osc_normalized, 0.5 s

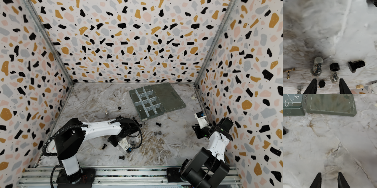R 246 -397 123, 68 24 -69, 33 -94 1, 25. L 191 107 58, 16 35 -92, -78 61 10, 33. Camera -131 -47 883, 65 -2 -76, -1 -100 1

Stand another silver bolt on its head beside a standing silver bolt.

[0.000, 0.000, 0.000, 0.000, 0.000, 0.000, 0.48, 0.007, 0.045, -0.003, -0.038, -0.013, -0.265, 0.29]
